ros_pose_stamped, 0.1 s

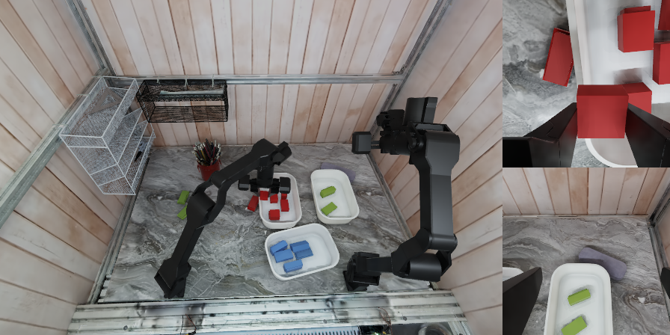R 302 -333 378, 74 0 -67, 0 -100 0, 86. L 293 -8 114, -1 1 -100, -12 -99 0, 26. Camera -199 56 875, 64 -2 -77, -3 -100 0
right_pose: {position: {x: 0.3022, y: -0.3327, z: 0.3778}, orientation: {x: -0.914, y: 0.000, z: -0.406, w: 0.001}}
right_gripper: {position: 0.0860}
left_pose: {position: {x: 0.2931, y: -0.0077, z: 0.1141}, orientation: {x: -0.998, y: 0.061, z: 0.004, w: 0.002}}
left_gripper: {position: 0.0265}

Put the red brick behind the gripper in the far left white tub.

left_pose: {position: {x: 0.2975, y: -0.0498, z: 0.0710}, orientation: {x: -1.000, y: 0.017, z: 0.001, w: -0.004}}
left_gripper: {position: 0.0000}
